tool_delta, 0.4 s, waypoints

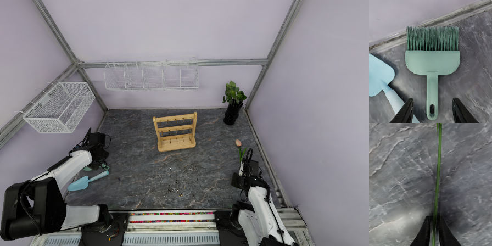R 293 774 227, 11 93 35, 95 1 -32, 14. L -487 712 315, -52 83 20, 35 0 93, 46. Camera 791, 0 77 64, 100 0 0

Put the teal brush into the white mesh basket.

R503500493500500500526 L482499558500500501501
